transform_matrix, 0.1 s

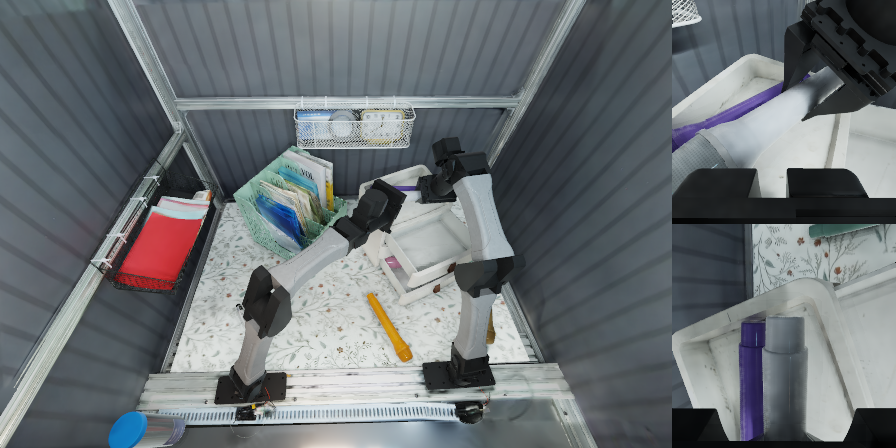R 466 -233 293, 48 -8 -87, -87 -1 -49, 30. L 413 -148 254, 64 -69 -34, -74 -67 -1, 0. Camera -107 54 899, 62 -3 -79, -6 -100 -1
right matrix: -0.035 -0.874 0.485 0.466 -0.996 -0.007 -0.085 -0.233 0.077 -0.486 -0.871 0.293; gripper: 0.030
left matrix: 0.223 -0.738 0.636 0.413 -0.263 -0.674 -0.690 -0.148 0.939 -0.014 -0.345 0.254; gripper: 0.000

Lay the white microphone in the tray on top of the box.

right matrix: -0.026 -0.876 0.482 0.464 -0.996 -0.015 -0.082 -0.235 0.079 -0.482 -0.872 0.279; gripper: 0.000
left matrix: 0.273 -0.734 0.622 0.411 -0.303 -0.680 -0.668 -0.143 0.913 -0.006 -0.408 0.224
